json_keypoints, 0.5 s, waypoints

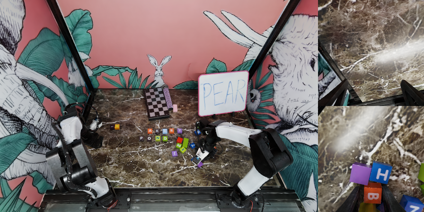R 201 -161 24, -22 19 -96, 68 73 -1, 39. L 248 424 100, 8 -3 -100, -34 -94 0, 92. Camera -123 87 863, 64 -2 -77, -1 -100 2
{"right": {"points": [227.8, -184.1, 138.6, 181.2, -183.0, 24.1, 221.3, -139.8, 23.4]}, "left": {"points": [239.4, 427.0, 219.6, 229.3, 371.0, 100.0, 267.7, 476.3, 99.9]}}

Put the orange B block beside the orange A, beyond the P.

{"right": {"points": [227.8, -184.2, 139.8, 187.7, -175.3, 25.4, 214.0, -147.4, 24.8]}, "left": {"points": [239.3, 427.0, 219.3, 229.0, 370.4, 99.8, 267.6, 476.5, 99.6]}}
